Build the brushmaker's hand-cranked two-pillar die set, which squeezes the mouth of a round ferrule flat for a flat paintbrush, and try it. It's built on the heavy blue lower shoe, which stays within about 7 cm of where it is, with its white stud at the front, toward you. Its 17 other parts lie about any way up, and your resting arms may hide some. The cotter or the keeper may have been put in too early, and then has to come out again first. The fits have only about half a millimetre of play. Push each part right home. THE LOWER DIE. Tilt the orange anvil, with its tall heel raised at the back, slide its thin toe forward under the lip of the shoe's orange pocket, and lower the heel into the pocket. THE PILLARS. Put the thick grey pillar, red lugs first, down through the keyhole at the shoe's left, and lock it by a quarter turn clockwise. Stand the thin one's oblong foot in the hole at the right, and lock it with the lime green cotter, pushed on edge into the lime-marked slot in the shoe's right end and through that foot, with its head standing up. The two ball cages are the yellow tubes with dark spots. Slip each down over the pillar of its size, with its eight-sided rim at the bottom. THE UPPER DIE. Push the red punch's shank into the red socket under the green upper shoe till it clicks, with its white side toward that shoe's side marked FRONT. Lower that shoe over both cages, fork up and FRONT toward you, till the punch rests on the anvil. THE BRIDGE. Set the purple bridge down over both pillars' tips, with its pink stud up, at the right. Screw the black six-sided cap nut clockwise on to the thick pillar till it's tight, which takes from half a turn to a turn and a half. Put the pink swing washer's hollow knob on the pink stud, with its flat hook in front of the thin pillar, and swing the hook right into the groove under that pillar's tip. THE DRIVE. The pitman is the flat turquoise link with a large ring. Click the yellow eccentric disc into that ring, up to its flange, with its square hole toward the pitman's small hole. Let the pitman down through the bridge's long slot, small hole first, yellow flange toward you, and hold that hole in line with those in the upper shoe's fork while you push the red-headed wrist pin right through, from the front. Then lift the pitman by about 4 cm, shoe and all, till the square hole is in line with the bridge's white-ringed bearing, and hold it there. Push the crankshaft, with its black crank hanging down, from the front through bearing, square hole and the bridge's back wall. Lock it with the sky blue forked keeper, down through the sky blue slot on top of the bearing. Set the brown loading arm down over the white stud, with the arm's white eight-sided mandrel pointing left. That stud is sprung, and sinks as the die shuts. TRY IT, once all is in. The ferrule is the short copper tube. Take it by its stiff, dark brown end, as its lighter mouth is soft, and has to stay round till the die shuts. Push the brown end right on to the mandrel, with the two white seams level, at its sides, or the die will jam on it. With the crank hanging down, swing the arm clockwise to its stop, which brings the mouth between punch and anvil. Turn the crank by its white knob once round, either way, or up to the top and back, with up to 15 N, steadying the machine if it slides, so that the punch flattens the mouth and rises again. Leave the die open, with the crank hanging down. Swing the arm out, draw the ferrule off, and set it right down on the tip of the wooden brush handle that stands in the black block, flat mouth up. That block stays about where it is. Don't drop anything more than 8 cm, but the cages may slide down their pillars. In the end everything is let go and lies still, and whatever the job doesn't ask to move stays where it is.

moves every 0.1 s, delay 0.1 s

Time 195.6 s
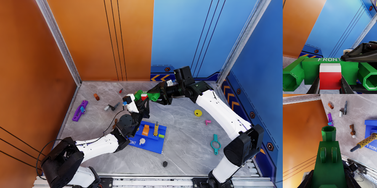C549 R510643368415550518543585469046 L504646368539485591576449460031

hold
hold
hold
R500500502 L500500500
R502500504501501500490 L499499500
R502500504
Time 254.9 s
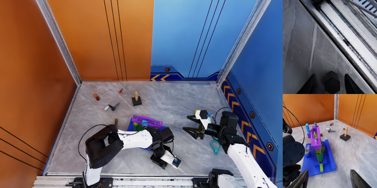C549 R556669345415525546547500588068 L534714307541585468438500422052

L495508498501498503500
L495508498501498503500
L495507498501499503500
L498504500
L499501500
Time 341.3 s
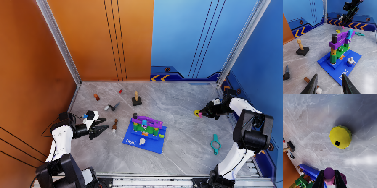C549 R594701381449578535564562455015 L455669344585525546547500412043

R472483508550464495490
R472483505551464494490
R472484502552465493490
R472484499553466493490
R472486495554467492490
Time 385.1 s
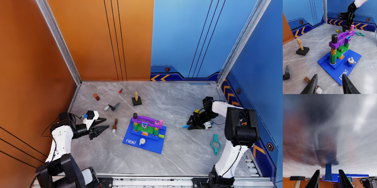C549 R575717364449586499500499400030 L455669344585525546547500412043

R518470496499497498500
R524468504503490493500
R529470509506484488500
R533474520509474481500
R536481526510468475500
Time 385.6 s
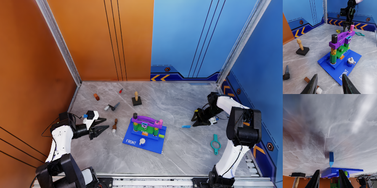C549 R581708367453589498507502400030 L455669344585525546547500412043

R536488529508464472500
R534490529506463471500
R527489527505465473500
R523488525504468476500
R519489519502474479500
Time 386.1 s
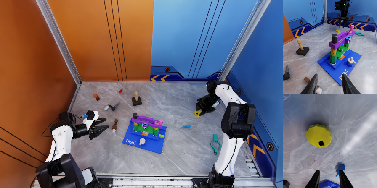C549 R592703382481598499544508410030 L455669344585525546547500412043

R517490517502478482500
R512492512501483486500
R508493510501487489500
R506494506501491492500
R504495504501494494500
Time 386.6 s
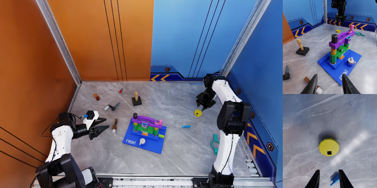C549 R596700389496600501561503421030 L455669344585525546547500412043

R503496502500495495500
R502496502500496496500
R502496502500496496500
R502496502501497496500
R502496502501497497500
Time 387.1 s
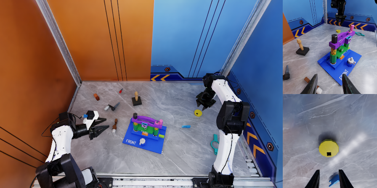C549 R597700389498600500563501423030 L455669344585525546547500412043

R501497501
R501497501
hold
hold
hold
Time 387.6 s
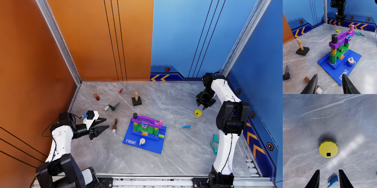C549 R597699390501600501565500424030 L455669344585525546547500412043

R500505504501500500540
R500510507502499500540
R500521509502499500529
R500533509501499500508
R500539504499500501505
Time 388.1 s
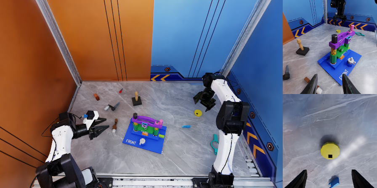C549 R598701391501600503566501425074 L455669344585525546547500412043

R500538502
R500530502
R500524503
R500522502501500501500
R500521499499500501500
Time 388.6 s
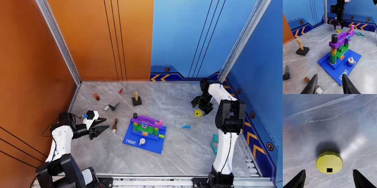C549 R598712391501600501566500425077 L455669344585525546547500412043

R500517499
R499513498
R500509498
R500508498
R500508498
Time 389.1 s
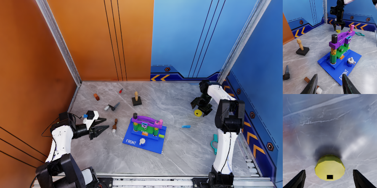C549 R598714391501600500566500425077 L455669344585525546547500412043

R500508498
R500507498
R500505499
R500503500
hold
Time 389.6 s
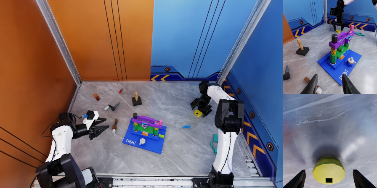C549 R597716391501600500566499425077 L455669344585525546547500412043

hold
hold
hold
R500500499500500500460
R500500499500500500460
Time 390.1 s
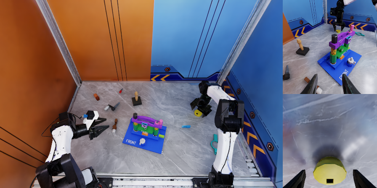C549 R597717391500600500566500425068 L455669344585525546547500412043

R500500499500500500460
R500499500500500500460
R500499500500500500460
R500499500500500500460
hold
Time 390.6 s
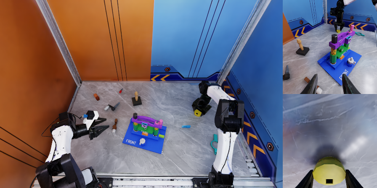C549 R597717391500600500567500425050 L455669344585525546547500412043

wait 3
R499493497499500500490
R499486493497500500490
R500476493497499500490
R501465495498498500490
R507457492501493500490
R512453484502488500490
R521452465503482500490
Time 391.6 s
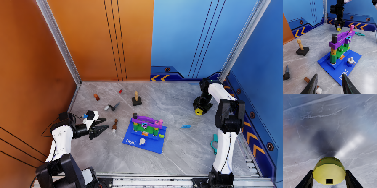C549 R597711389500600496569497428050 L455669344585525546547500412043

R528449451505478500490
R529457437504475499490
R527466434505474499490
R520482433505473499490
R516492434505473499490
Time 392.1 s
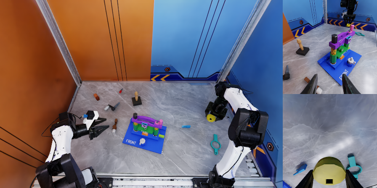C549 R607698365499600497584499446050 L455669344585525546547500412043

R512502441506475498490
R508507448507477498490
R506515460507482498490
R504519469507486497490
R504522485506491497490
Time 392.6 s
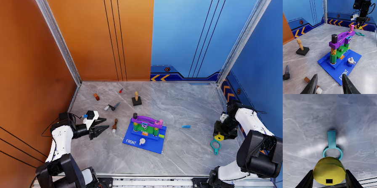C549 R610702338499600497595500468050 L455669344585525546547500412043

R504523495506495497490
R504518503505498498490
R503514503503499499490
R503506504503500499490
R503503504
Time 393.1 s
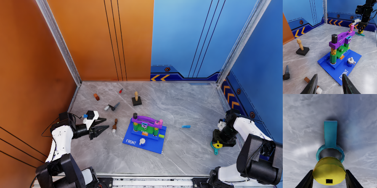C549 R610711333499600498596501473050 L455669344585525546547500412043

R503500503
R503499503
R502499502
R502499502
hold
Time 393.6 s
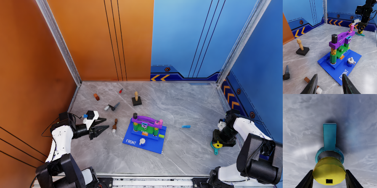C549 R610712334499600499596500473050 L455669344585525546547500412043

hold
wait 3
R500500501
R500502502501501499490
R499502502
R499503501
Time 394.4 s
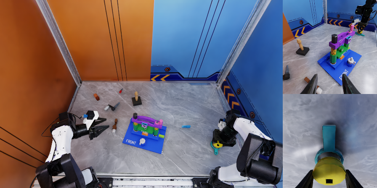C549 R611712334500600500596500473050 L455669344585525546547500412043

R500502501
R500502501
R500502501
R499502501
hold
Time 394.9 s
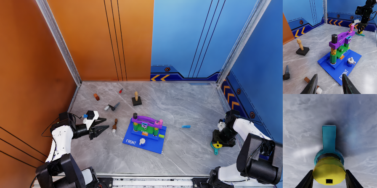C549 R611713334500600500596500473050 L455669344585525546547500412043

hold
hold
hold
R499502501
R499503501500500500490
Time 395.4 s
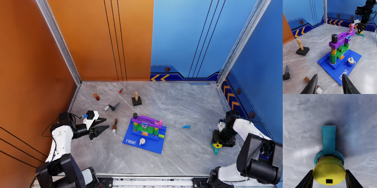C549 R611713334500600501596500472050 L455669344585525546547500412043

R499503501
R499504500
R499504500
R499504500
R499504500
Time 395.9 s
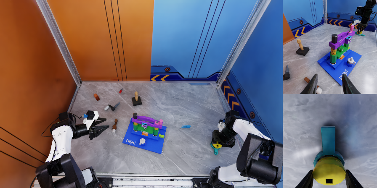C549 R611714334500600501596500472050 L455669344585525546547500412043

R499504500
R498505499
R498506499
R499505499
R499504500
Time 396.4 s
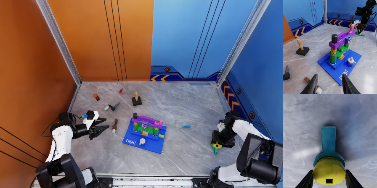C549 R611715334500600502596500472050 L455669344585525546547500412043

R499503500
R499502500
R499502500
R499502500
R499502500
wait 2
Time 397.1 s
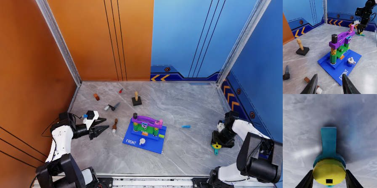C549 R611716334500600501596500472050 L455669344585525546547500412043

hold
R500505499
R500509498
R499511495498499501490
R497511490496500501490
R496511488494500502490
R495514485493500502490
R495513485493500503490
R495513486494500503490
R496510489495500502490
R498506493497500501490
R499505495498500501490
R499503497499500500490
R500501498
R500499499500500500490
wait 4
R500498499
R500496498
R499495498501500500490
R499493498
R500493498
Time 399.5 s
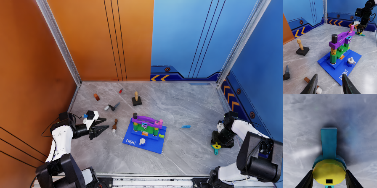C549 R611717334501600501596500472050 L455669344585525546547500412043

R500495498
R500496499
R500496500
R500496500
R500496500
R500497500
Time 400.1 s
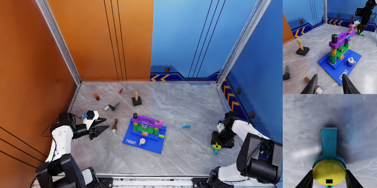C549 R611716334501600501596500472050 L455669344585525546547500412043

R500498500
hold
hold
hold
R498493498499502501490
R496487496498503501490
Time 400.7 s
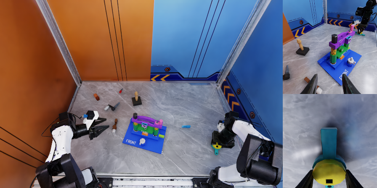C549 R610715333501600502596500472050 L455669344585525546547500412043

R492479501498506501490
R488474509500508500490
R478476519501510500490
R471480523501513500490
R462486529500515500490
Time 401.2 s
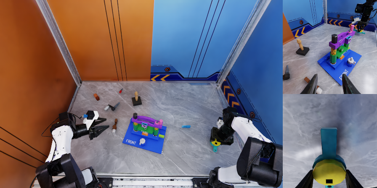C549 R606708336501600502595500469050 L455669344585525546547500412043

R457491534500518500490
R451498537499519501490
R449500538499519500490
R448500540499519500490
R447501540499519500490
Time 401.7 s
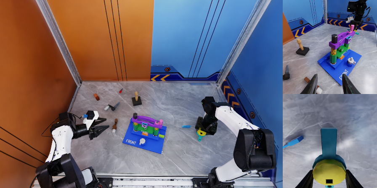C549 R589704349501600502591500459050 L455669344585525546547500412043

R447501539498519500490
R447502537498519500490
R448503536497518499490
R448504535497518499490
R449505534497517498490
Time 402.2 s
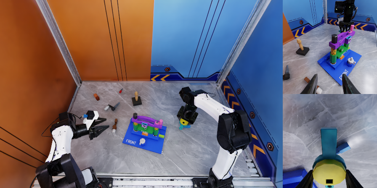C549 R566704366500600502584501446050 L455669344585525546547500412043

R449507533496517498490
R453509530497515498490
R457512527497514498490
R466517522497511498490
R471520520498509499490
